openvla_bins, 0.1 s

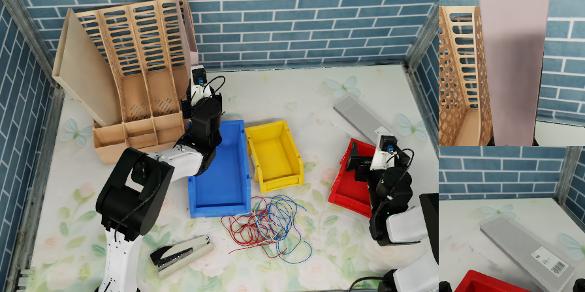R 394 3 1007, 12 -75 65, 99 5 -13, 88. L -61 -165 1027, -21 -80 56, 98 -18 11, 18. Camera 979, -1 -52 -85

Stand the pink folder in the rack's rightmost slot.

128 128 128 128 128 128 255 128 128 128 128 128 127 0
